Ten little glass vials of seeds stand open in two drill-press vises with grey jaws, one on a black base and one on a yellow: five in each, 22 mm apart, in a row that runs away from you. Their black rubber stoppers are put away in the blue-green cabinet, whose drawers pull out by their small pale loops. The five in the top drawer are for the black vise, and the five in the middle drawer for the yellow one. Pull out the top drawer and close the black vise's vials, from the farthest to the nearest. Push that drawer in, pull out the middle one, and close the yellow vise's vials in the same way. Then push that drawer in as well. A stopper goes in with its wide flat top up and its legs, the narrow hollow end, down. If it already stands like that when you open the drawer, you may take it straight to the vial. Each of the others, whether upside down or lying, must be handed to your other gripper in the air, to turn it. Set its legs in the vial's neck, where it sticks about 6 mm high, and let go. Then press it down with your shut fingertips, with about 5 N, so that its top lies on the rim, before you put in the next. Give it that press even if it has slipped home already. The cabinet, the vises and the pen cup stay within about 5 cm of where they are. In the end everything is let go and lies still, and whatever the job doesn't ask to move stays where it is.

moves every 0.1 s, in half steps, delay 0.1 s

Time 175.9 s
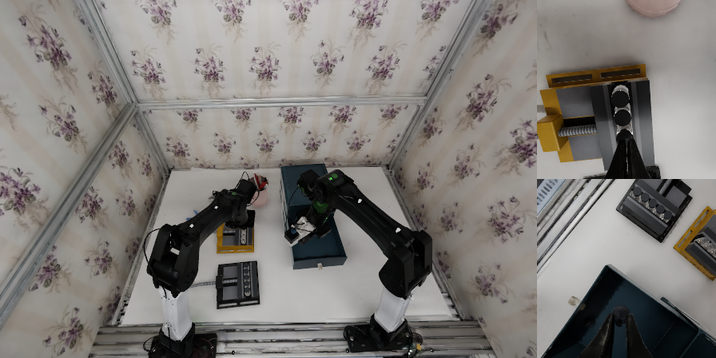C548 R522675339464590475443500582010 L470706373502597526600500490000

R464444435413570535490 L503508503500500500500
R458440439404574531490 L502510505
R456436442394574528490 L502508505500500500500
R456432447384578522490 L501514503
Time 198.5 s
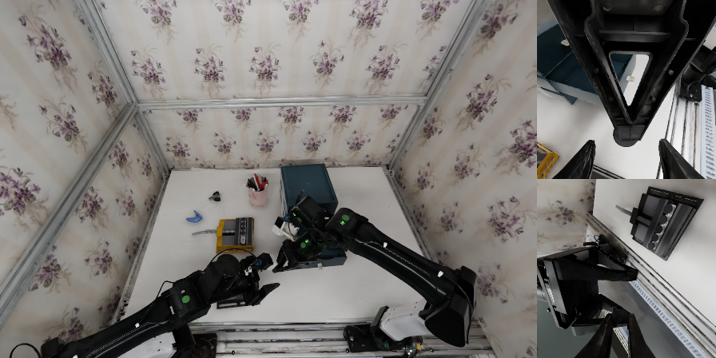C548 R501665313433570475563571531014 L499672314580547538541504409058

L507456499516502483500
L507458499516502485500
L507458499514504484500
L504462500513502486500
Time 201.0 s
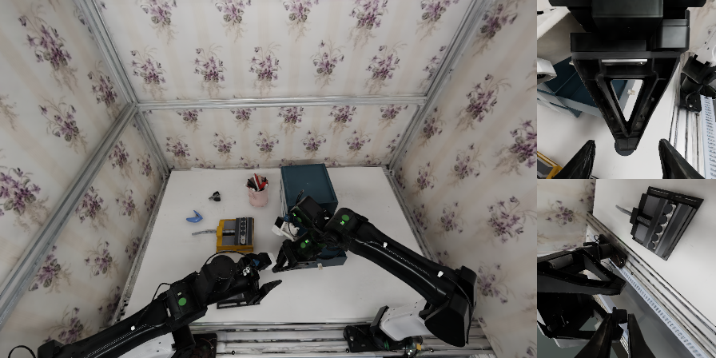C548 R501665313433570475563571531013 L500666314583539540540508409058

hold
hold
L500500500500500500460
L500500500500500500460
L500500500500500500474
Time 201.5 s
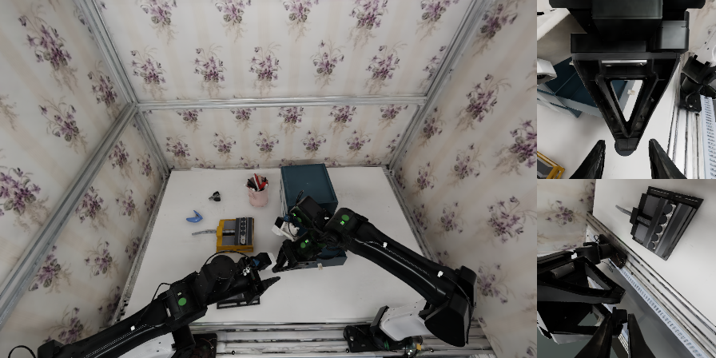C548 R501665313433570475563571531013 L500666314583539540540508409020

L501500498500502500494
L500500500500502500494
L500500500500500500495
L500500500500500500505
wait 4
R501500503502500501514
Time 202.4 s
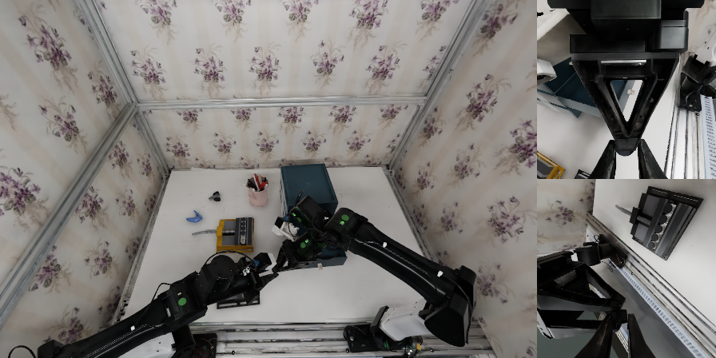C548 R501665313433570475563571531013 L500666314583539540540508409018

R501500503502500501511
R498498499502500501506
R496496500
R496496500
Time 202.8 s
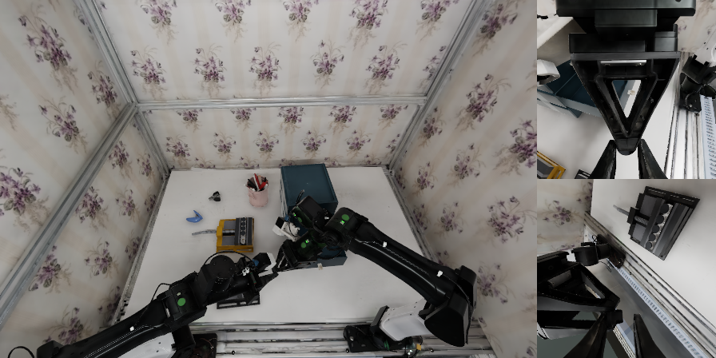C548 R502666314434571476564570531025 L500665314583539540540508409018

R496496500
R505486503 L488508497
R516474508 L475516493
R539480511514508498506 L459536518489484506500
R561490515528516491506 L441556543481468513500
R588526519551534480500 L428584586463442527500
R598554521570548473500 L420598611452426533500
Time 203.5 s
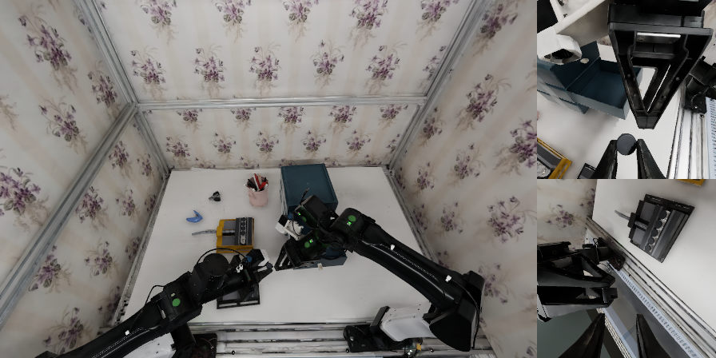C548 R507664314433573486566567535030 L493667320578541548550505414016

R594574530582558470506 L419598628444412536490
R581574544591564469506 L417586633445406534490
R575568561597570472509 L416576631448404531486
R577562571602576474506 L410574628452404533486
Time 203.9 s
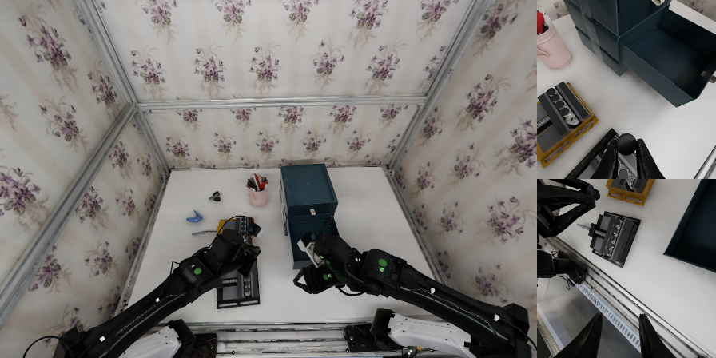C548 R520680309447580527581539543038 L483683342542571557582497444015

R584554576605580478500 L412582614455410530486
R589544574609584484500 L418592597460418530490
R585526570602578490500 L435598551472442522490
R579510563595568495500 L454596518483464514490
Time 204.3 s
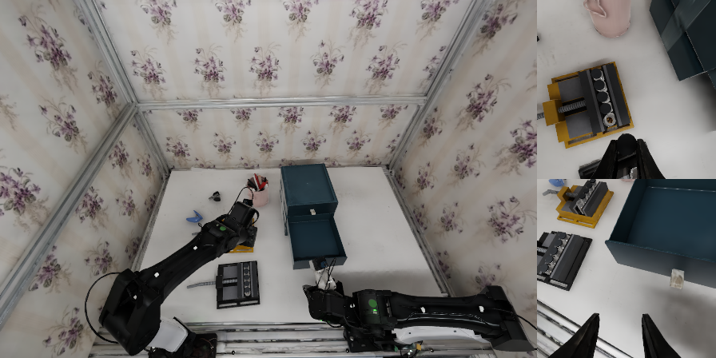C548 R530696313472565571595507531041 L473696361509586551598501480015

R562492553576554502500 L469572495492480507490
R550480540561540506500 L478556494497488505490
R531466528543524511500 L482538496500490504490
R526466521532514506500 L484526497500492504490
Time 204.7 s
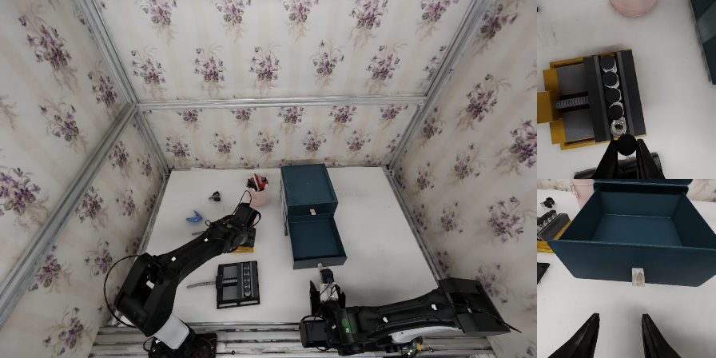C548 R535700318490545589599501510041 L471704361505587549599502485015

R523470517524508500500 L483520494499492506490
R522474515520506494500 L483520494497492505490
R521478512518504490500 L482520492497492507490
R521480512518504490500 L481522489495494506490
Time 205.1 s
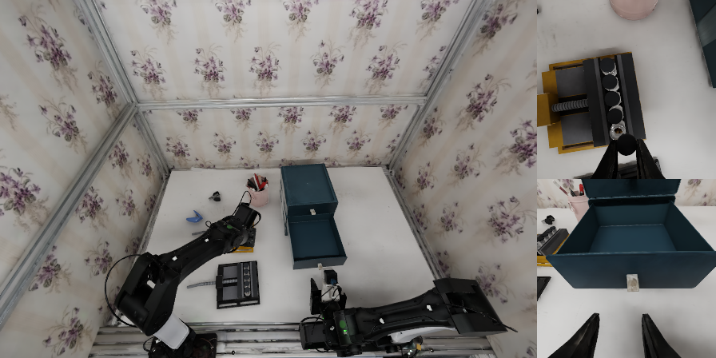C548 R536698318491541591600505508041 L471704362505586550599502486015

R517482510516502490500 L483520490495494506490
R512488508510502492500 L488514492496496505490
R507492503507500494500 L493508497
R504496502 L495504497
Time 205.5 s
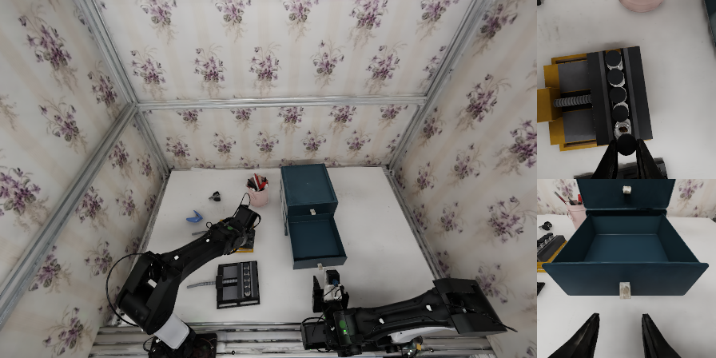C548 R538696320494535593600501507041 L470706361502587549599504489015

L495502496
L497502497
L499502497
L499500497
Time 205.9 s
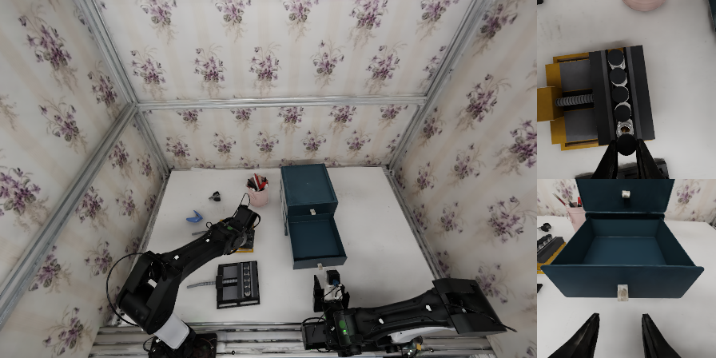C548 R538696320494534594600500507041 L469706361502587549599504489015

hold
hold
hold
hold
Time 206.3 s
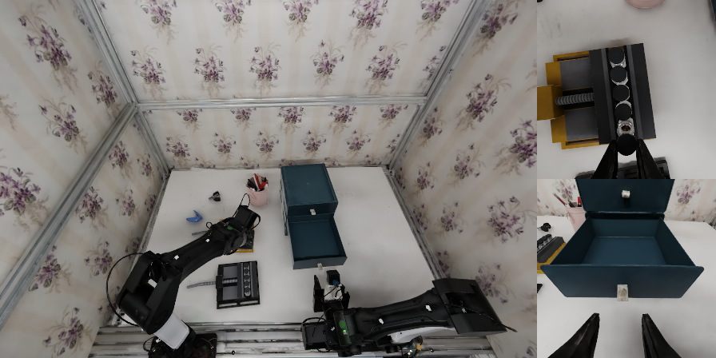C548 R539696320494534594600500507041 L469707360501588548599505489015

hold
L499502502500500500508
L497504503
L496508500497500501500
L498512499
L501516498497500503500
